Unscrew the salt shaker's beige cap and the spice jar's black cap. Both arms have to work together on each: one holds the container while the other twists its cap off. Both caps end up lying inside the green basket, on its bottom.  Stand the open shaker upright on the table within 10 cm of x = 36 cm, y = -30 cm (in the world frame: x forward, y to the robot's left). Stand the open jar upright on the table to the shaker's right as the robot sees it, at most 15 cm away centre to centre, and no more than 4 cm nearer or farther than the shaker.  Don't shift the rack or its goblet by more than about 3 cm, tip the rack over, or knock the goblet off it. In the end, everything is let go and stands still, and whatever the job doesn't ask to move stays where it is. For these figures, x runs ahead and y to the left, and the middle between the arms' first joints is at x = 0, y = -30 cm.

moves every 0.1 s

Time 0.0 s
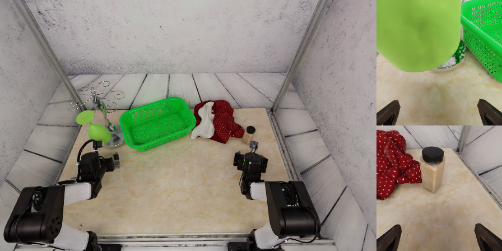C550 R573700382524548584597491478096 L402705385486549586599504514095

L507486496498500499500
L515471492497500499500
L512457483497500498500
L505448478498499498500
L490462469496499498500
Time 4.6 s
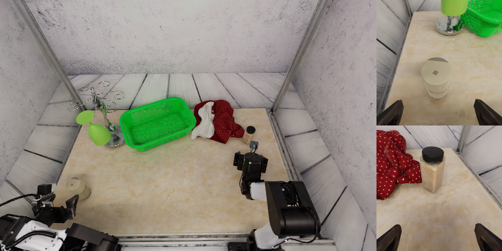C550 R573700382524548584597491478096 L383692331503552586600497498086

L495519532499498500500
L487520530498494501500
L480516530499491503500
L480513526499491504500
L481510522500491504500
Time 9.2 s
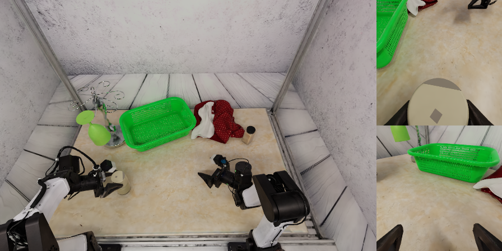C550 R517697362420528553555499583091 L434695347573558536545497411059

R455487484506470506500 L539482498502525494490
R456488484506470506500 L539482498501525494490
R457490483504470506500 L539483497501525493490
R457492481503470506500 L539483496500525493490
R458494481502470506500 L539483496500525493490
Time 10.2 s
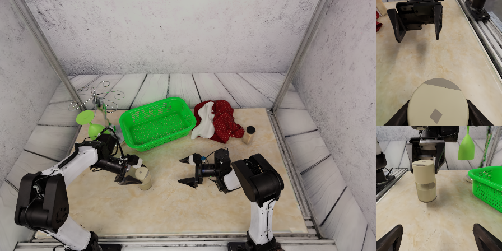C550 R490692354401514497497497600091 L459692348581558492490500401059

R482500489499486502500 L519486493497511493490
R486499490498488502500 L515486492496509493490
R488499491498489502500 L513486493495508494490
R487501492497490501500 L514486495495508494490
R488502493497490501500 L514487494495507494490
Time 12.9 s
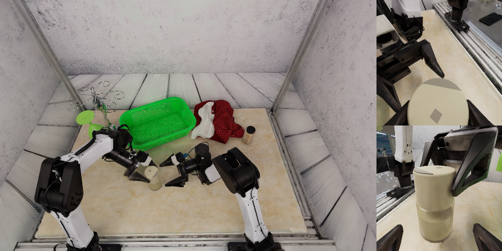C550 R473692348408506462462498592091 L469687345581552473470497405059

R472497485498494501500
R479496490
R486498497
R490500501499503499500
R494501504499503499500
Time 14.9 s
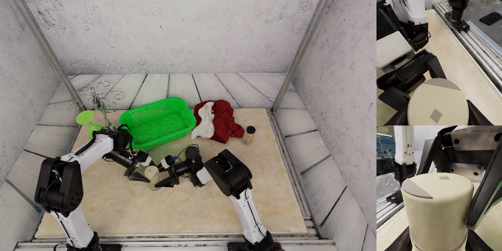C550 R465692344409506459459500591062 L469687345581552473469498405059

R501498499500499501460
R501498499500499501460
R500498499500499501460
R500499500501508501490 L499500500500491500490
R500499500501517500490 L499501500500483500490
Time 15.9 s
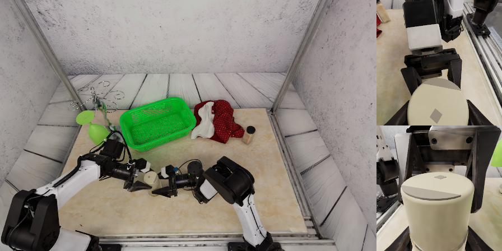C550 R464694339401508488488502599062 L469689342585553500503495400059

R501491520503536501490 L500492520502466500490
R502490521503537501490 L501491519502466500490
R503488521504537502490 L501490519503466499490
R504487520504536502490 L501489519503466498490
R504486520505536502490 L500488517504466498490
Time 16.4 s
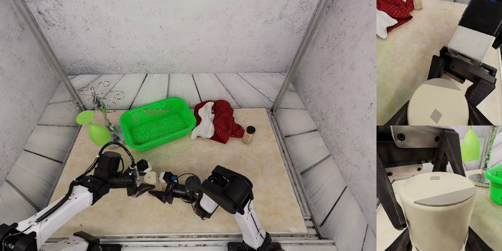C550 R463696340404511525525503597062 L468691344576557530539495408059

R505485519506536502490 L500486516504466497490
R505483517506536501490 L500485515505467496490
R506483516506527501490 L500475514504475495490
R506482514507518501490 L500469512503484495490
R505482512507510501490 L500471510503491495490
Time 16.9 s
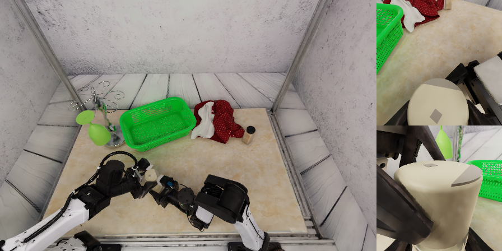C550 R463696342416512552553501585062 L467688347564558551563498423059

R504482510507506502490 L499468509503494496490
R502481509506504502490 L497469507504496497490
R502481508506504503490 L496468507505496498490
R501484507505503502490 L497467507505496497490
R501491505504503500490 L497471506504497497490
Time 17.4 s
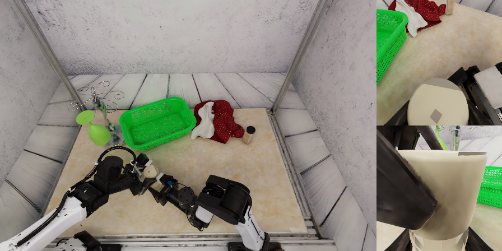C550 R463692343417508555555500584062 L467682348563557552564497424059

R502497503503502499490 L497473506504497497490
R502500502502502499490 L497473505504497497490
R502502502 L497473505503497496490
R501504502 L497472505503497496490
R501506501 L497474505503497496490
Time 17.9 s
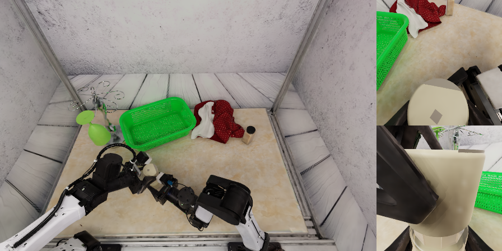C550 R462690343417505556556498583062 L467680348563558551564498423059

R502507501499501497490 L498476505504497495490
R502509501499500497490 L498478505504497495490
R502509501498500497490 L499478505504497495490
R501509500497500497490 L499478505504497495490
R501509500497500498490 L499478505504497495490
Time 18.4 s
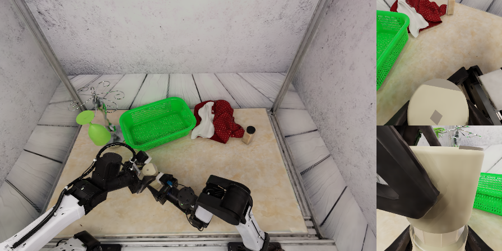C550 R463691344418506557556496582062 L467678348562558552565498424059

R501508500497500498490 L500478505505497495490
L500486504504499497490
R498494497499497504490 L500497503
R496492495500497505490 L501500503
R496492495500497505490 L501501503
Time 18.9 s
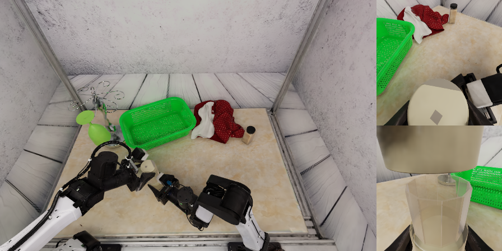C550 R464694345420511558558495581062 L466674349563555555567496426059

R497492496500497504490 L502501502
R497494497500497504490 L502500502
R498495497500498503490 L501500502
R499497498
hold
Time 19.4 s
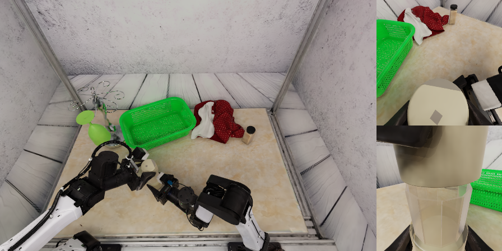C550 R463691344418507557557497582062 L467674350564554555567497425059

hold
R500502500
R500503500 L500502499
R500503500 L500502499
R500503500 L500502499
R500503500 L500502499
R500503500 L500502499
R500502500 L500502499
L499502499
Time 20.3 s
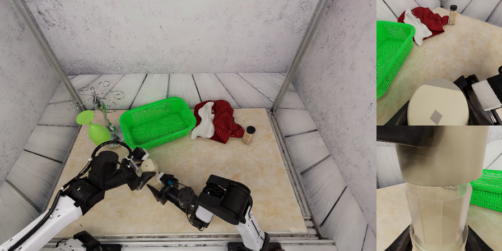C550 R463691344418507557557497582062 L467673350564554555566498425059

L499502500
L499502500
R502505509 L495497509
R503509517 L491492520499499501490
R508509528500501499490 L494488533499498501490
R511502535 L502483540500499501490
R511494537502501502490 L508484540500500501490
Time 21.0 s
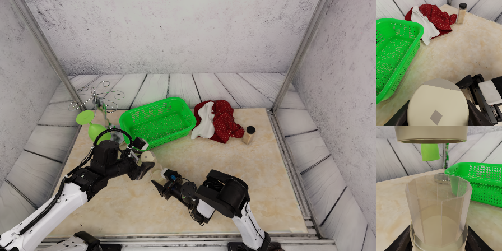C550 R467696353420510559559498581062 L465673360560557556569497428059

R512498535 L509489541499499501490
R513506532501498500490 L509491542500498501490
R514512530 L510493544500498501490
R509506521 L507492533
R507499523502497501490 L506493535501497501490
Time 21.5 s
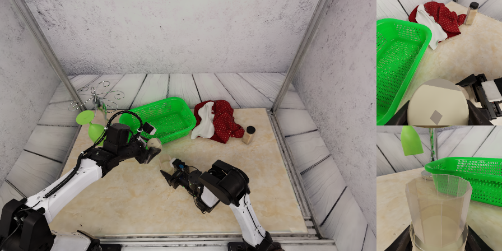C550 R475702365421513560560499580062 L469674375558561554570496429059

R506494526503497502490 L505495538502497501490
R509494534503498501490 L506497547501496502490
R509499528 L502499537501496502490
R506505521 L501501537501496502490
R502509515 L502502538501496502490
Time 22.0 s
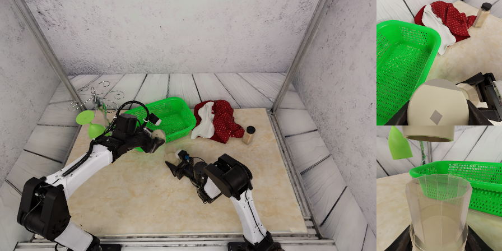C550 R479701376421510560561499579062 L472676389556562555572496431059

R503511517 L504505546501495502490
R502508514 L501506536501496502490
R503506511 L500509534500496502490
R500505507 L501508537501496501490
R499507505 L503509545501495501490
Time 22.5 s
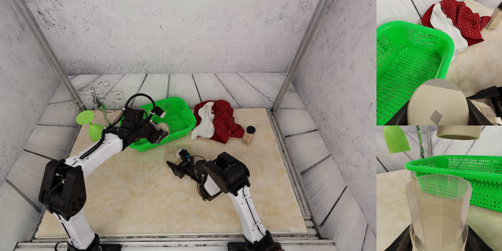C550 R480705379420512559559500581062 L474681403553564556574497433059

R499504506 L501509535501496501490
R500502505 L501511535500496501490
R500504505 L501511537500495501490
R501506504 L503512545500495501490
R501506504 L499514533499495502490
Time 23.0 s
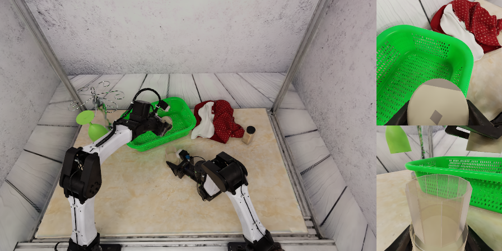C550 R479706379419510558559499581062 L476687417550564558576499435059

R501505504500501499522 L498518531497495502490
R501505504499501498522 L497519532496495502490
R501505504499501498519 L500519541497494502490
R501506504 L497518531496495502490
R501506503 L496524528495494502490
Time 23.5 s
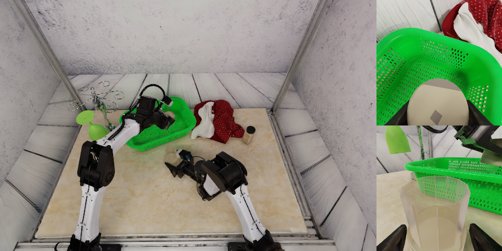C550 R479706380420509559559498581082 L478693431548565559578500438059

R501506501 L496527528494495502490
R501504500 L497529535495494502490
R500502500 L495527526495495502490
R508498493499500499500 L494535519494495502490
R516494487498500498500 L495539517494495502490
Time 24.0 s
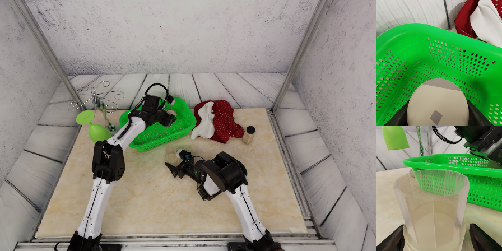C550 R481709379420513559559499581082 L479702442545567559580500440059

R517493486 L497531516496496502490
R522481485500500499500 L496529511496496501490
R527472484502499499500 L495525504495496501490
R529472482501499499500 L495518504496497501490
R533475491502500500500 L496513505498497500490
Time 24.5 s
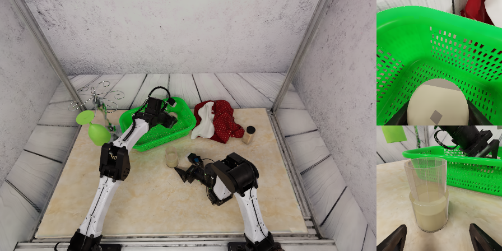C550 R492707374422520560561500579082 L480710445544568559580499441059

R535480498502501501500 L496513504498497501490
R539486502502501500500 L495515502497497501490
R541486503502501500500 L495514502497497501516
R539483503503500501500 L495512502497497500516
R537483503503500501500 L495509501498497500514
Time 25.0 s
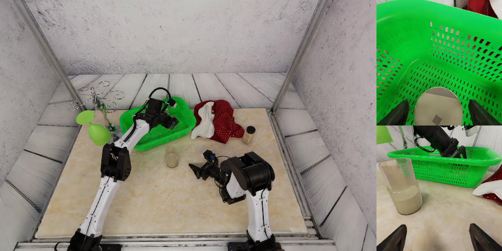C550 R510705377427521565566500575082 L480712446543568558581499441072

R537484502503500501500 L495507501498497500500
R536485502502500501500 L495507501498497500500
R536486501502500500500 L495505502498497500500
R536486502502499500500 L496497500499498500500
R536487501502499500500 L496489497499500500500
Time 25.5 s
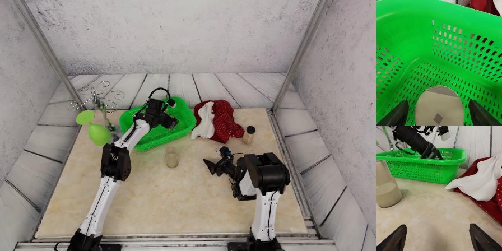C550 R528703381431521570571500570082 L479713446543569559581499442073

R536488501501499500500 L496483495
R536488502501499500500 L497473486500505500500
R536486504502499500500 L498462478501509499500
R536485505503499500500 L500450472503513498500
R535486505503499500500 L504441472507516496500
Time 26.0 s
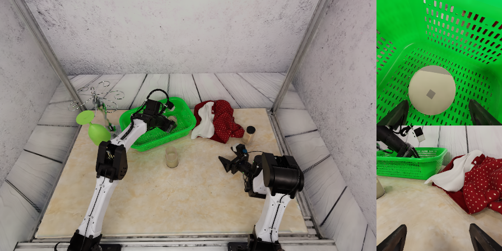C550 R547702385436521573575501566082 L477712438544573552579496439073

R535486505502499499500 L507442471509519495500
R535486506502499499500 L508451469509520495500
R535486507502499499500 L509461468508521495500
R535486507502499500500 L509466466508521495500
R535488507501500500500 L509467465508522495500
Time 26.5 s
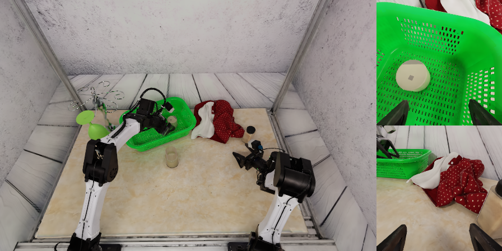C550 R564700389440521577579499562082 L478704426556570543565494424073

R535490508 L508465464508522494500
R535492509499500500500 L509462465508522494500
R532495509 L509464465508521494500
R521500505498499501500 L508470471506517495500
R515504503497498502500 L507475471505516495500
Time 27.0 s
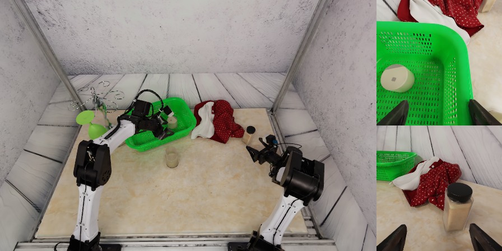C550 R580696394443520580581497558082 L481698416567566535549496413073

R512505502496498502500 L506477473504514496500
R513501504498499502500 L504478474503513496500
R513499504 L504476477503512496500
R509500503 L503476479503510497500
R506501502 L502478480502509497500
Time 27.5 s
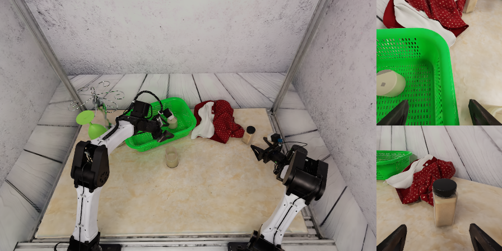C550 R586697396444521580582498557082 L482696411571564529540497408073

R505500502499498501500 L502480480501508497500
R505499501 L502481481501508497500
R506499501 L502481481501508497500
R505499501499499501500 L502481481501508497500
R502500501 L502481483501506497500
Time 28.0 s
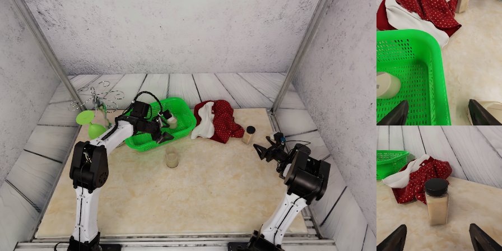C550 R589697398445521580582498557082 L482695408573564525535497407073

L501481485501505497500
L501481487501505497500
L501481489502504497500
L501482489502504497500
L501482490502504497500
